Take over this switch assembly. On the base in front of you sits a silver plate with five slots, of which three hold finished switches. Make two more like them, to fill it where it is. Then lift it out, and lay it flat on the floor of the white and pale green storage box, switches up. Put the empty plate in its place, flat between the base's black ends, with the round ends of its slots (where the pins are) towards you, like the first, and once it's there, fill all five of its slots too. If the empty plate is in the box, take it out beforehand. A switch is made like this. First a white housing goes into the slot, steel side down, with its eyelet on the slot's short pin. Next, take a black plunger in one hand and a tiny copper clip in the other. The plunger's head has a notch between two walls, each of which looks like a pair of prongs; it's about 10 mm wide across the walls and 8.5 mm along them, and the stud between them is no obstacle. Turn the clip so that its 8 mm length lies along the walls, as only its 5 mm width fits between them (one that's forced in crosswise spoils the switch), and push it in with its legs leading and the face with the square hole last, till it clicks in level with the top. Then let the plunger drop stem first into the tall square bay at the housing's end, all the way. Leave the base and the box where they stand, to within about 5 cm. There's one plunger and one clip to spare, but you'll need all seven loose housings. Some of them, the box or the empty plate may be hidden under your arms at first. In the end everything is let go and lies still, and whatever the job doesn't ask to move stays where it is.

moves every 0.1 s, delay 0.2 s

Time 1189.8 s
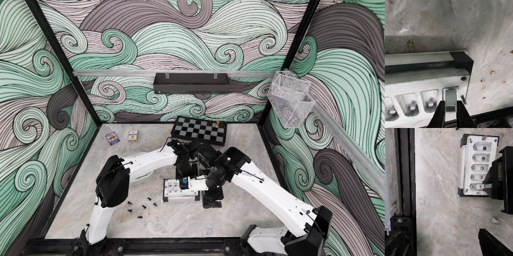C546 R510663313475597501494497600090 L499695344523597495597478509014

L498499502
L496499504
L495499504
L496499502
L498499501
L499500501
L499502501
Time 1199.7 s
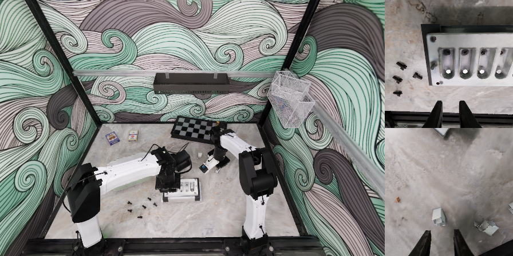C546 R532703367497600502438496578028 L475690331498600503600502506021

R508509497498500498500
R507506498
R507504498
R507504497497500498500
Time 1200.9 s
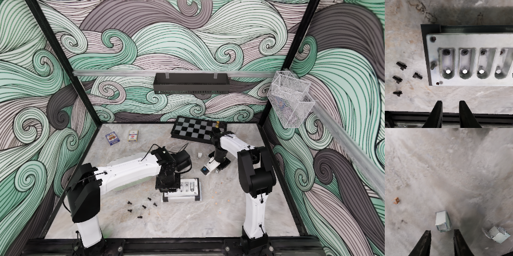C546 R534706366500600500437500578028 L475690331498600503600501506021

R499499502
R499499502
R499499502
hold
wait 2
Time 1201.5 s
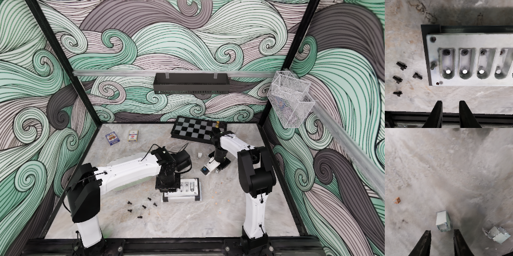C546 R534706366500600500437500578028 L475690331498600503600502506021

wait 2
R501501501500503500500
R503502502500505500500
R503505501500505500500
R503507501500504500500
R501507501
R501509501
R501511500
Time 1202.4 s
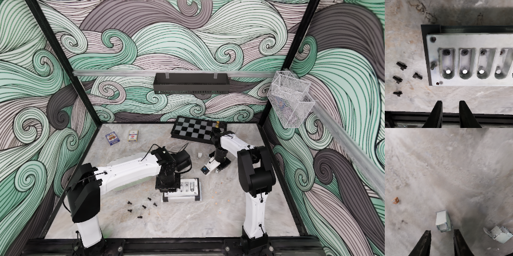C546 R534706367500600500439500579028 L475690331498600503600502506021

R501510499
R501509498
R501507498
R501505498
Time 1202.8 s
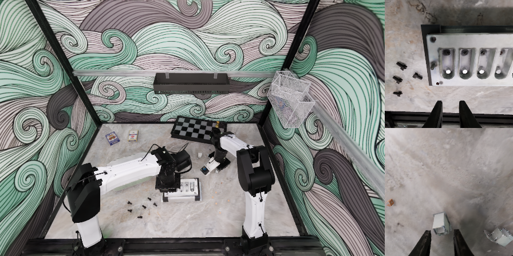C546 R534708367499600500439499579028 L475690331498600503600502506021

R502505497
R502505497
R502504497
R501502499
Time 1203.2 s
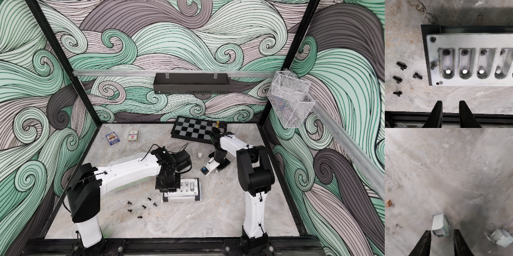C546 R534709367500600500439500579028 L475690331498600503600502506021

hold
hold
hold
hold
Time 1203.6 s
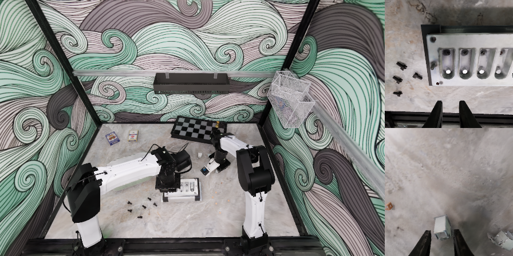C546 R534709367500600500440500580028 L475690331498600503600502506021

R500500499500500500472
R500500499500500500472
R500500500500500500484
R500500500500500500484
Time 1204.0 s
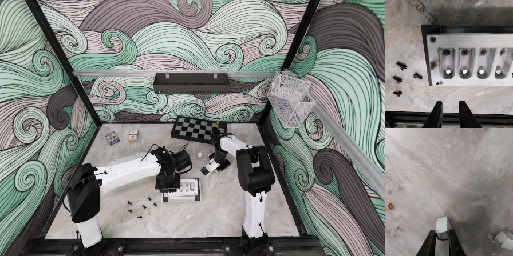C546 R534709367500600500440500580017 L475690331498600503600502506021

R500500500500500500484
R501497496498500500490
R502495492496500499490
R500484491498503500490
R499473491500507500490
R499478492501508500490
R498483495503507501490
R497491497503505501490
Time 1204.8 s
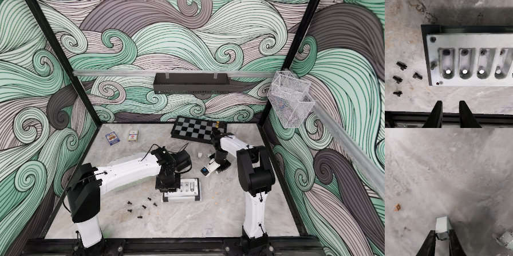C546 R535707364500600498444502583017 L475690331498600503600502506021

R497498496502504500490
R496499499503503501490
R496499501504503501490
R496497503504502501490
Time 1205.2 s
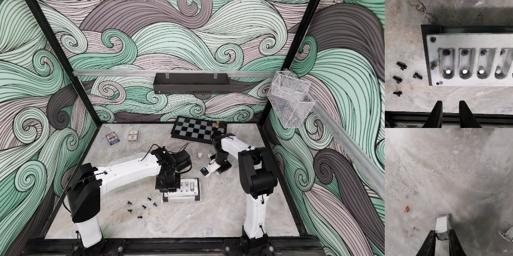C546 R535708362501600497449503586017 L475690331498600503600502506021

R496493505504501501490
R496493505504501501490
R496493504504500501490
R496492504504500501490
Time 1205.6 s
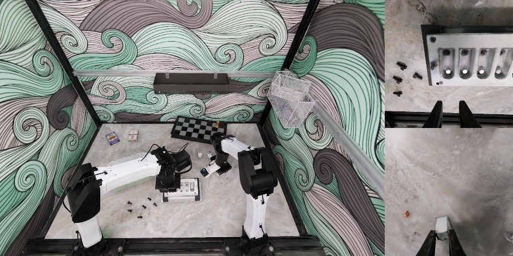C546 R535709362501600497451502587017 L475690331498600503600502506021

R497492504503499501490
R497493504503499501490
R497493503
R497494502
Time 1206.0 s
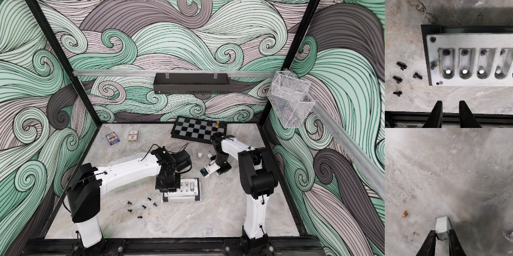C546 R535709363500600499452501588017 L475690331498600503600502506021

R498496501
R498499500
hold
hold
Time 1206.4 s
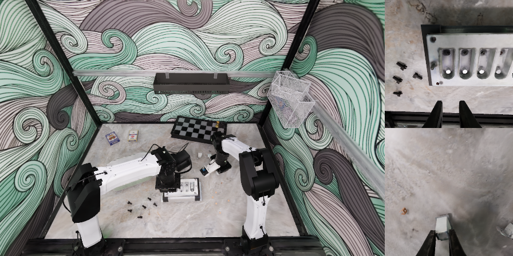C546 R535708363500600501451499587017 L475690331498600503600502506021

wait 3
R499502501
R499503502
R499505501
R500506500
R500506500
R500507499
R500506498499500500514
R501506497498500500513
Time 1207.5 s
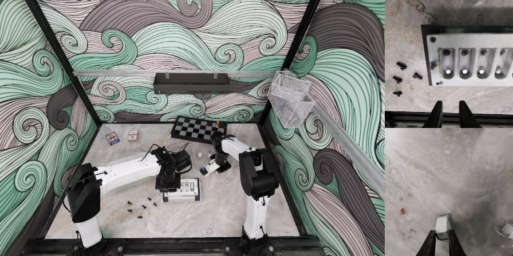C546 R534708364499600502451498587016 L475690331498600503600502506021

R501506497498500499511
R501506497
R501506497
R501506497
